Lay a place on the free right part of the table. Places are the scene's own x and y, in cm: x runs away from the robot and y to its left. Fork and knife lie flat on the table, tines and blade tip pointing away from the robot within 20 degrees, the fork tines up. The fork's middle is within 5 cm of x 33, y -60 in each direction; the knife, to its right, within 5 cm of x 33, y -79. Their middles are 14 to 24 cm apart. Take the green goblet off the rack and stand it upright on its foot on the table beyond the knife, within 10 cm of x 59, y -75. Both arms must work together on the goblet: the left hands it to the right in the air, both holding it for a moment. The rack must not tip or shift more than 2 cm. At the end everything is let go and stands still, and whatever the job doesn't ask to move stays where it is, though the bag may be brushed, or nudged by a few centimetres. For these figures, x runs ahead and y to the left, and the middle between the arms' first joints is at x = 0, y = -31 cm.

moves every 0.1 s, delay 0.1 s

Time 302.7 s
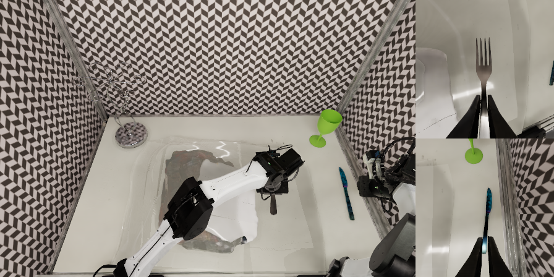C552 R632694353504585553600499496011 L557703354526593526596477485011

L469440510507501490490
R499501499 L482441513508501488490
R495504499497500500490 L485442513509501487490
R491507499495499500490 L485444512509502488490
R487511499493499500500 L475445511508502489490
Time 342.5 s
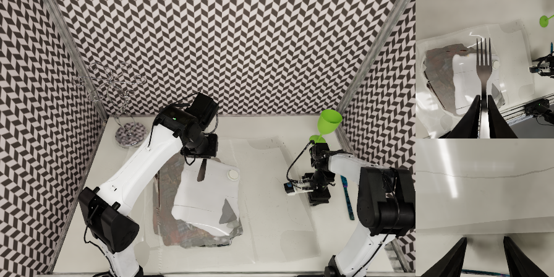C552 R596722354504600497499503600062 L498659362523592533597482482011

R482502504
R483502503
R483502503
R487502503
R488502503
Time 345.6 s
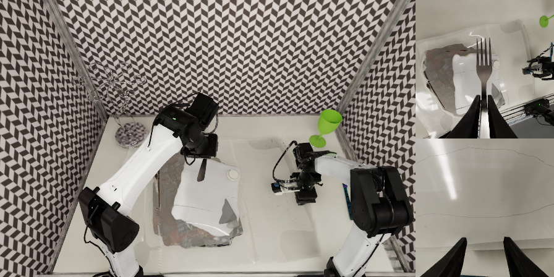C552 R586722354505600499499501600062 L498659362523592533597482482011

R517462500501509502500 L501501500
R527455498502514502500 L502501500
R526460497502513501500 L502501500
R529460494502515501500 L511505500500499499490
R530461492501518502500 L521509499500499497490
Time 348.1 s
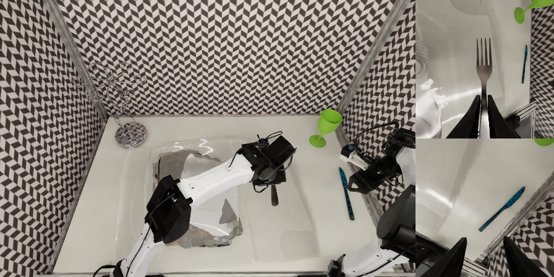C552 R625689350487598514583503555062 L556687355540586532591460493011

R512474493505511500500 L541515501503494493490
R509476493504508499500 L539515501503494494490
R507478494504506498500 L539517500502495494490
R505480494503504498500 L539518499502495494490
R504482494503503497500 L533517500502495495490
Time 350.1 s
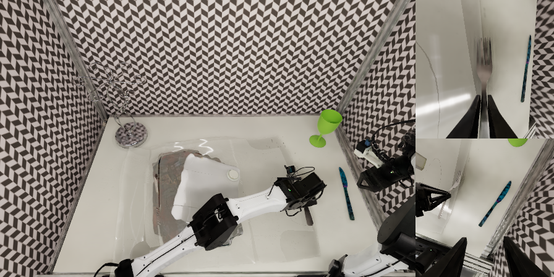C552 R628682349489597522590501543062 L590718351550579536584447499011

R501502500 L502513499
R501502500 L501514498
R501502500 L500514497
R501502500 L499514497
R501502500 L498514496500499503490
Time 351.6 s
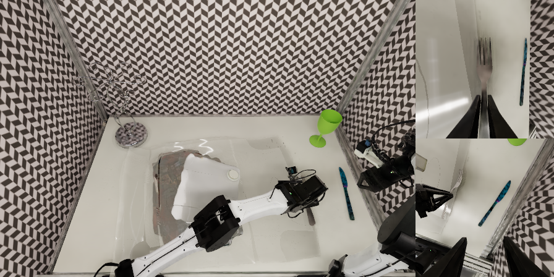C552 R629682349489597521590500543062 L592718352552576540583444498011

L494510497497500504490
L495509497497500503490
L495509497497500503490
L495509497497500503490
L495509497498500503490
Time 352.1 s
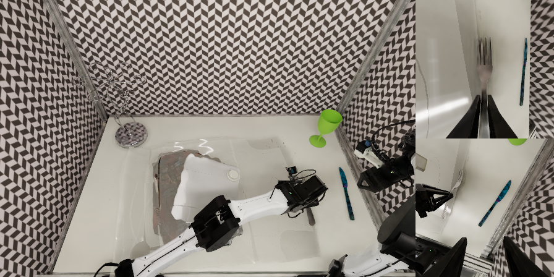C552 R629682348489597521590501543062 L592718352551576540583444498011

L495509497498500503490
L495508497498500503490
L495508497498500503490
L495508497498500502490
L496508497498500502490
L496508497498500502490
L496507498498500502490
L496507498498500502490
L496507497498501502490
L496507497498501502490
L496507497498501502490
L497506496498501502490
L497505496
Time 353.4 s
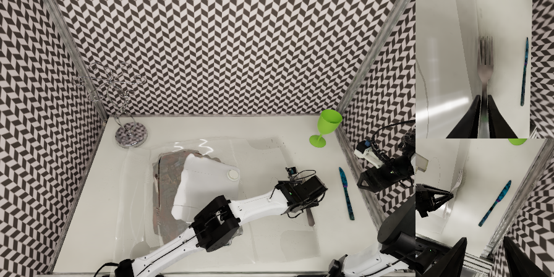C552 R629682348489597521590501543062 L592719352551576540583445499011

L497505496
L497505497
L497505497
L497505497
L497505496
L497505496
L497505496
L497505497
L498504497498501502508
L498503497
L500501497499501502514
L503497499500500501513
L504495503502500501514
L501497505503500502507
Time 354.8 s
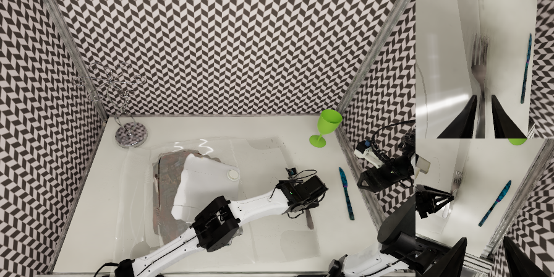C552 R629682348489597521590501543062 L592720350551578536584445501024

L498495503504500502505
L495492501504500502500
L489483496504500502500
L483474492504500502500
L476462492505500503505
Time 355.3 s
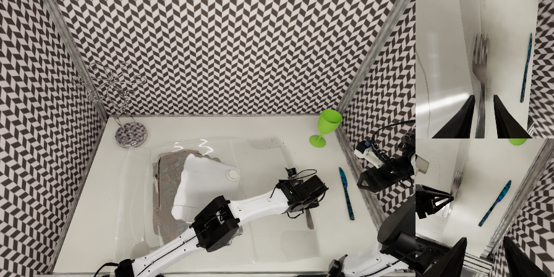C552 R629682348489597521590501543062 L590719349550579535584446502030

L476450495506501501500
L470438503507501502500
L466425513509501502500
L482425518511501497500
L498425526514501491500
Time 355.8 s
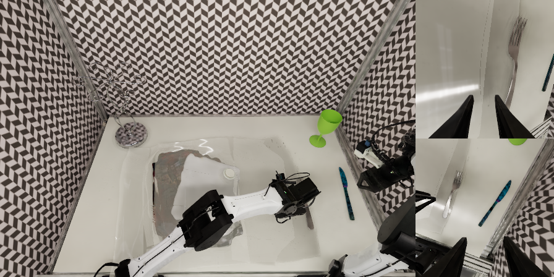C552 R629682348489597521590501543062 L573719341534590526593464505034

L514426530516501485500
L522425529518501482500
L526424528518501481500
L528422528519501480500
L528425528518500481500
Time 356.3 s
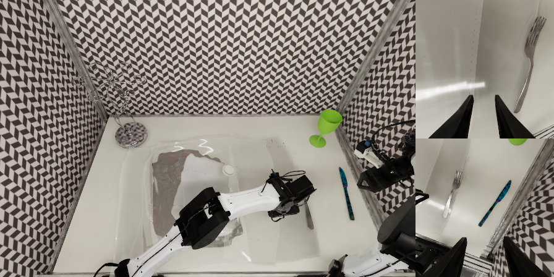C552 R629682348489597521590501543062 L568718341529593524595470504034

L527432526516499481500
L508431524513500486500
L486435521509500493500
L466443517505501500506
L452457512502501506506
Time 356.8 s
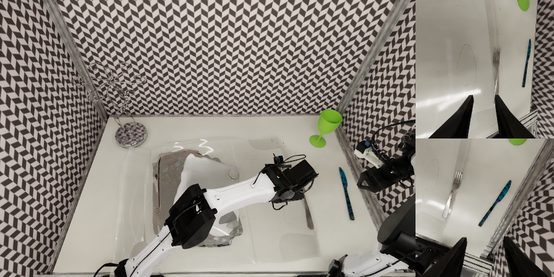C552 R629682348489597521590501543062 L568696349539585536591459499036

L450478504499501509505
L453493498498502510500
L457501496498502510500
L474503496499502506500
L475499498500502505500
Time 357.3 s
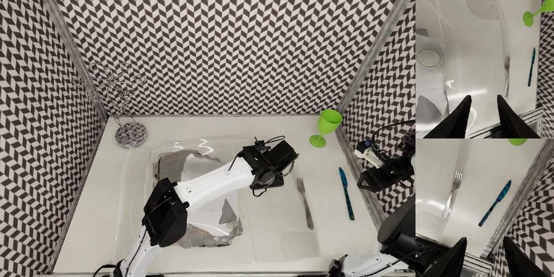C552 R629682348489597521590501543062 L548684352529588536595469499042

L472496500500501504500
L464494500500501505500
L474495502500500503500
L474494501501501504500
L472497500500501505500
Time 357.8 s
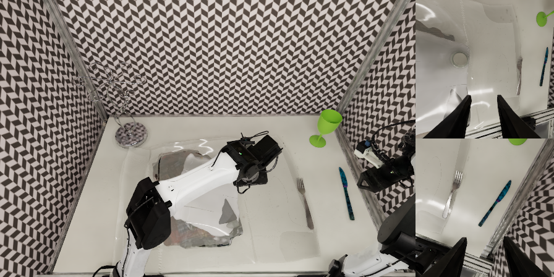C552 R629682348489597521590501543062 L534681353523590536597476499042

L463498498499501507500
L473498500500501504500
L472497501500501504506
L471497500500501505506
L463498500499501506500
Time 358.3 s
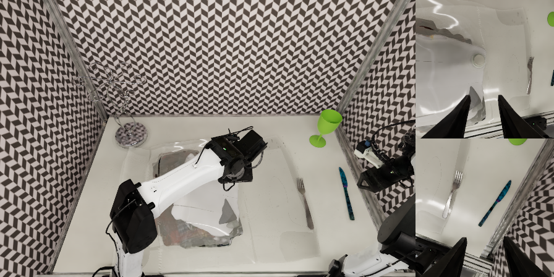C552 R629682348489597521590501543062 L521678353516592536599484498046

L473499500500501505500
L473498500500501505500
L472499500500502505500
L463500500499501506500
L472501501499500504500
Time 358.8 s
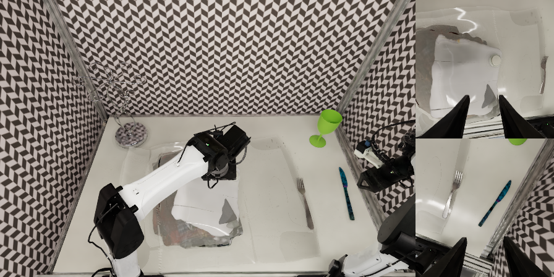C552 R629682348489597521590501543062 L507675353509593536600491498047

L473502500498501503500
L471506499497502502500
L463509499495501503500
L475507499496501501500
L479507498496502499506
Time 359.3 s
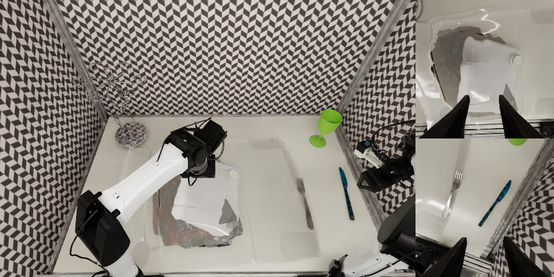C552 R629682348489597521590501543062 L490674354502594534600498500047

L477510497494503498506
L468512497493502498500
L478509499495501498500
L480509497495503498500
L478509497494503498500
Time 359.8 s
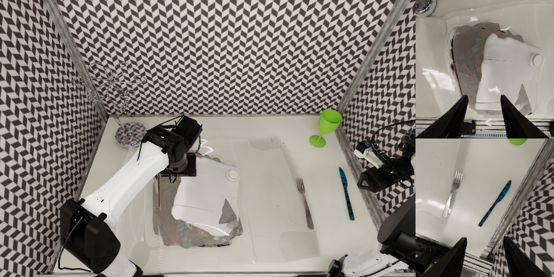C552 R629682348489597521590501543062 L476675354499596529600500501053

L468511497493502498500
L477509499494502498500
L479510498494503497505
L477510498494503497505
L469511498494502497500
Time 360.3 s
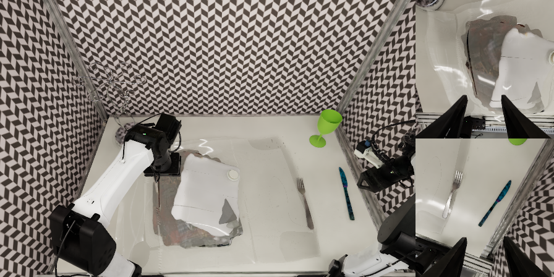C552 R629682348489597521590501543062 L463676354498597523600502502056

L479509499495502497500
L481511499496504497500
L478513500496504497500
L471515500496503497500
L468517501498502497500
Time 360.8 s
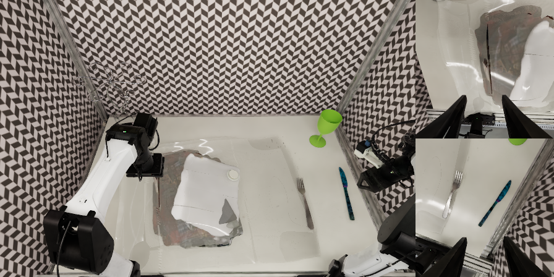C552 R629682348489597521590501543062 L449678353496598517600503503058

L470520501499504497500
L476519504501504496500
L479517508503504496500
L483514510504504496500
L486513510504504496500
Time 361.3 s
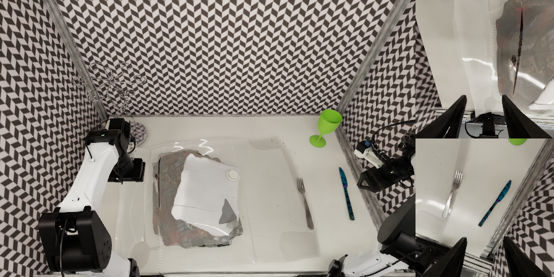C552 R629682348489597521590501543062 L433683351496599512600504503058

L489512510504503496500
L492512511504503496500
L496511511503502496500
L498510510503502496500
L499511510502502496500
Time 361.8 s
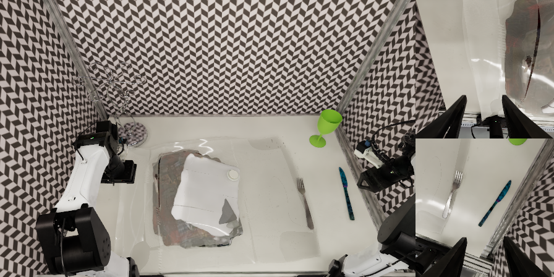C552 R629682348489597521590501543062 L427685351496599514600504501058

L498512509502501496500
L497513509502501496500
L497514509502501496500
L500513510502501496500
L503511510502500496500
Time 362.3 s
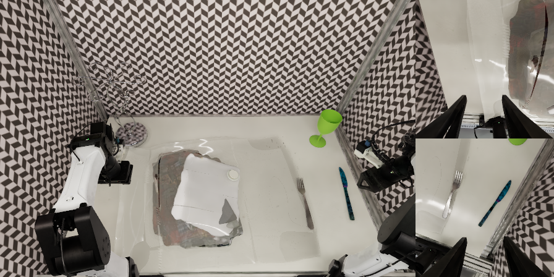C552 R629682348489597521590501543062 L424686351496599514600504500058

L505511510501500496500
L505511510501500496500
L505511510501500496500
L505511510501500496500
L505510508501500496500
L504507505
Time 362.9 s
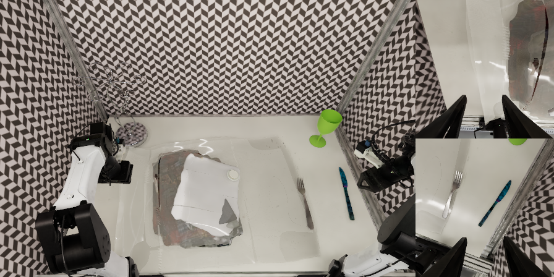C552 R629682348489597521590501543062 L424687352498599515600502500058

L503502503
L501500502
hold
hold
hold
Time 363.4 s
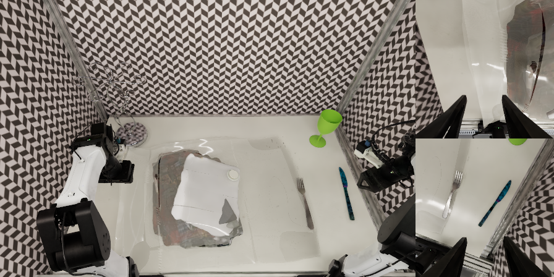C552 R629682348489597521590501543062 L425689354500599516600500499058

hold
L500505499499500501496
L501510499
L502522499499500501481
L501531500500499501483
L502537502501499501475
L501535505502500501483
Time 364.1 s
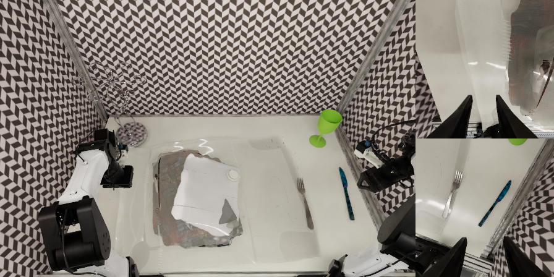C552 R629682348489597521590501543062 L425696352501599513600499500034

L501523508503500502491
L500518509504500502489
L500516509504500502490
L500517506503500502495
L500515504
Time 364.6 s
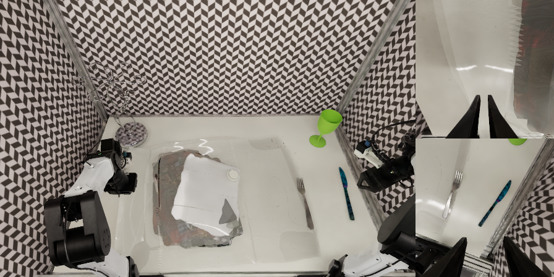C552 R629682348489597521590501543062 L426707352501599514600499501011

L500512504
L500509504
L500508504
L500509503
L500509502
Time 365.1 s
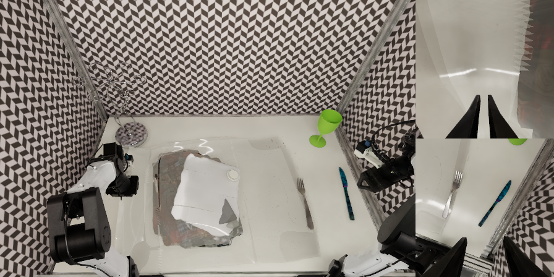C552 R629682348489597521590501543062 L426711353501599515600499501011

L500509501
L500507501
L500504501
L500503501
L500503501
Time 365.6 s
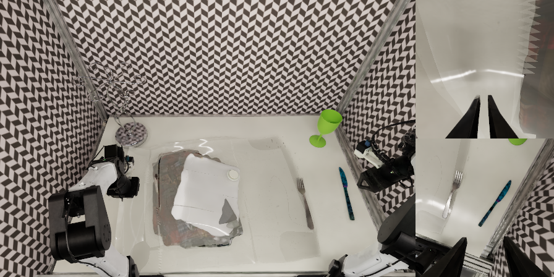C552 R629682348489597521590501543062 L426714353500599516600500501011

L500503501
L501502500
hold
L502500499
hold
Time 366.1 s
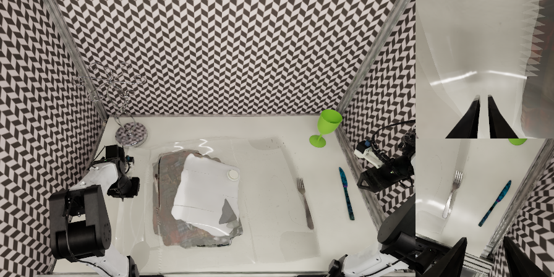C552 R629682348489597521590501543062 L426714353499599516600501501011

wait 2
L501502499
L501505499
L501507499
L501509499
L501508499
L501507498
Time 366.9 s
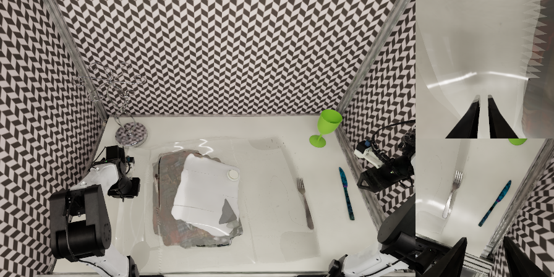C552 R629682348489597521590501543062 L426715354498598517600502501011

L502505497
L502504496
L502504496
L502503496
L502503495
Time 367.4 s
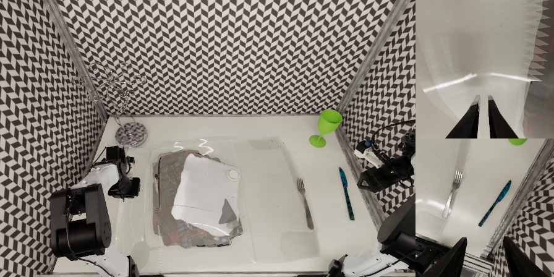C552 R629682348489597521590501543062 L425716354498598518600502501011

L502502496
L502502496
L502501496
L502501496
L501501496
L501501496
L501501497
L501501497
L501501497
L501501497
L501501497
L501501497
L501501497
L501501498
L500501498
L500501498
hold
L500496499
L500492499
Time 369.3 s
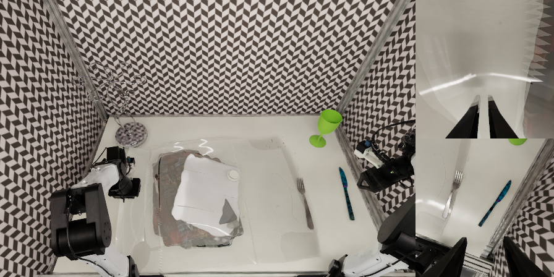C552 R629682348489597521590501543062 L426717354499599517600501501011

L500481499
L499471501
L496463505503500499500
L493457512508499499500
L490461517516497494506
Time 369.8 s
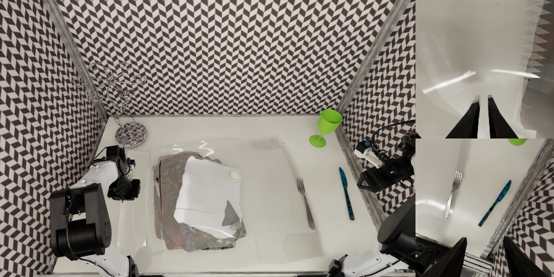C552 R629682348489597521590501543062 L427714349502600508600498501011

L486467521521495491506
L480473525526494489510
L480478526527494488507
L481479529529495488510
L479477533532495489507
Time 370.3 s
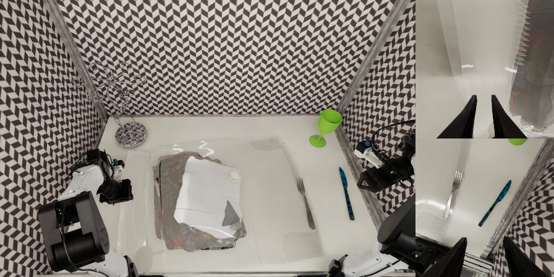C552 R629682348489597521590501543062 L426709346522596517597476511025

L478475535533495490510
L477474534534495491507
L476474534534495491510
L475474532533495492506
L474475531532495492509
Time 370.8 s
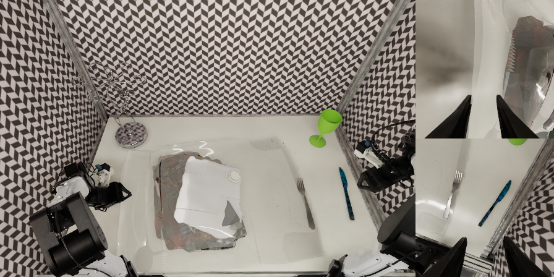C552 R629682348489597521590501543062 L423708349541582540585450516041

L474477529532495492507
L475480527530495493509
L476481526529495494506
L481485526525497500500
L486489524521498504500
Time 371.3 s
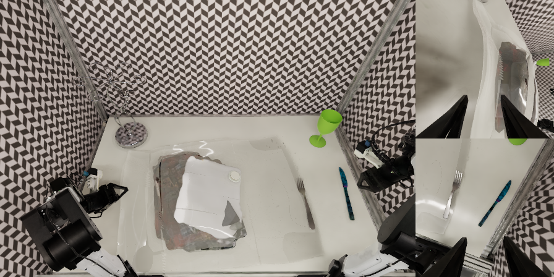C552 R629682348489597521590501543062 L420707352553561560569429512054

L491493523517499507500
L492496523515499509500
L492498524513499510500
L492497524513499511500
L488494523512499511500
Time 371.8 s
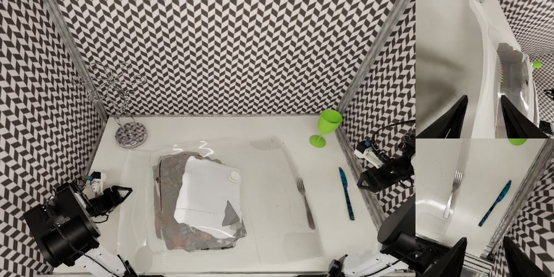C552 R629682348489597521590501543062 L424711353555554564565424509054

L486493522512499512500
L486493522512499512500
L488495520511499511500
L490496519510499510500
L491496517508499510500
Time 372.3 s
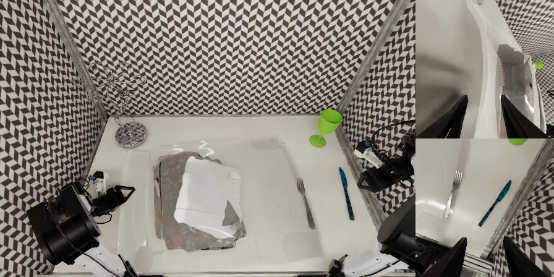C552 R629682348489597521590501543062 L425713355553553566566426506054

L493497516507500509500
L494499515507500509500
L493498514506500508500
L492495513506500508500
L492493512506500507500
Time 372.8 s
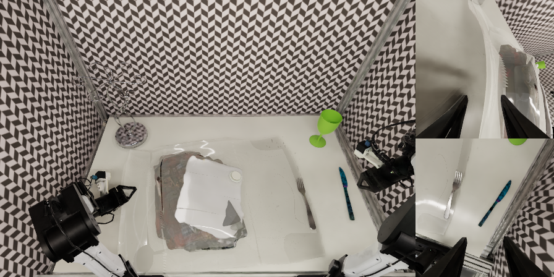C552 R629682348489597521590501543062 L425714356552553567568427505054

L491493512507500507500
L491493512507500507500
L491492512507500507500
L492492512506500507500
L492492511506500507500
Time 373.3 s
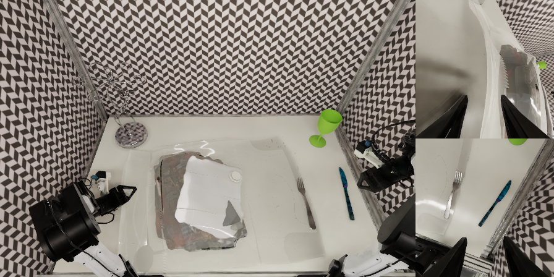C552 R629682348489597521590501543062 L425715357552553567568427505054

L492492510506500506500
L492492508506499505500
L492493506504499504500
L494494504503499503500
L495496502
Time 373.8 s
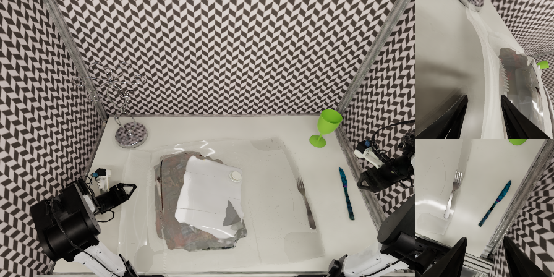C552 R629682348489597521590501543062 L425714359550552569571430502054

L496496501
L497498501
L498499501
hold
hold
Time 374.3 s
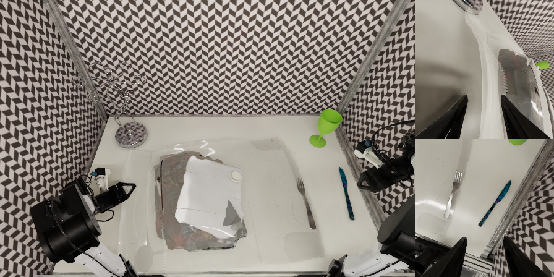C552 R629682348489597521590501543062 L424713359549552570572430501054

L499500500500500500495
L499500500500500500495
L499500500500500500490
L500500500500500500490
L500501499499500500490
L500501499499500499490
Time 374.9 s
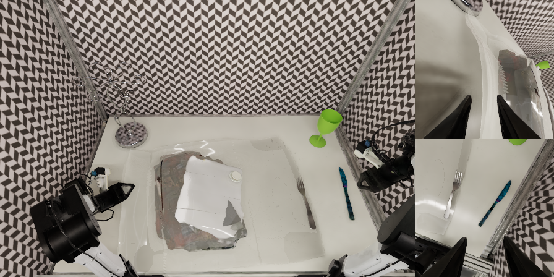C552 R629682348489597521590501543062 L424712360549552570572431501040

L500501499499500499490
L500501499500500499490
L501502498499500499490
L501502498499500499490
L502502499500500499490
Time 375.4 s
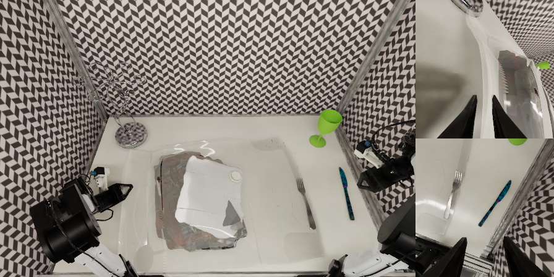C552 R629682348489597521590501543062 L424712360549552570572431501021

L501501499500500500491
L501501499500500500492
L501501499500500500494
L501501499500500500495
hold
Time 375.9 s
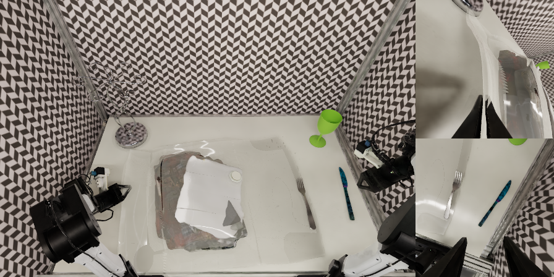C552 R629682348489597521590501543062 L424712360549552570572431501002

hold
hold
hold
hold
hold
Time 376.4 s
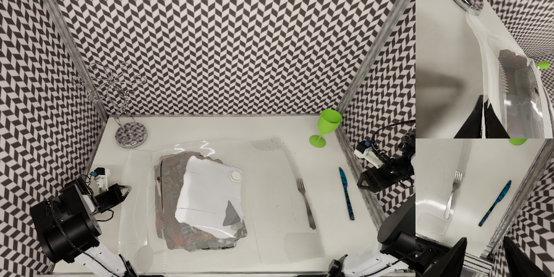C552 R629682348489597521590501543062 L424713359549552570572431501000

hold
hold
L500500500500500500517
L500500500500500500517
L500500500500500500510
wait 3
L500500500500500500523
